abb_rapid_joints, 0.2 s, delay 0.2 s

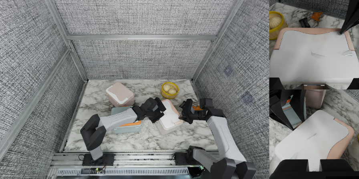R joints -10 61 53 -61 -44 -63, 218 -251 168, 38 64 -67, 88 -48 4, 0. L joints -56 99 73 -14 10 8, 243 -92 144, 28 -72 -63, -93 -36 0, 42. Camera -121 66 900, 63 -1 -77, -1 -100 0
T_ROB_R: MoveAbsJ [-9.8,60.9,53.2,-60.8,-44.2,-63.3], vmax, fine, tool0;
T_ROB_R: g_MoveTo 0.0;
T_ROB_L: MoveAbsJ [-55.5,99.2,73.1,-14.3,10.3,8.3], vmax, fine, tool0;
T_ROB_L: g_MoveTo 42.2;

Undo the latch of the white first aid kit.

T_ROB_R: MoveAbsJ [-9.2,62.5,52.1,-61.4,-42.5,-62.6], vmax, fine, tool0;
T_ROB_L: MoveAbsJ [-57.2,113.5,98.2,-46.1,5.8,9.8], vmax, fine, tool0;
T_ROB_L: g_MoveTo 34.8;
